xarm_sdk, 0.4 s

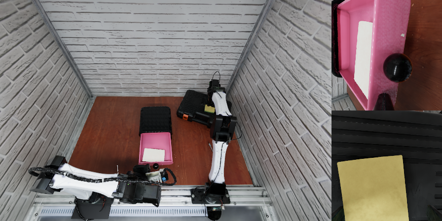R 563 -405 112, 36 -25 -90, -36 -93 11, 91. L 103 24 170, 75 -17 -63, -66 -14 -74, 0. Camera -116 -56 882, 63 -1 -78, 0 -100 1
right.set_servo_cartesian([562.7, -405.5, 111.6, 173.0, -25.1, -18.0])
right.set_gripper_position(834)
left.set_servo_cartesian([103.3, 24.1, 170.1, -130.5, -12.7, -92.3])
left.set_gripper_position(0)

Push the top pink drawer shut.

right.set_servo_cartesian([523.4, -373.5, 161.3, 175.7, -34.3, -18.6])
right.set_gripper_position(753)
left.set_servo_cartesian([188.0, 15.1, 168.3, -129.9, -12.4, -97.3])
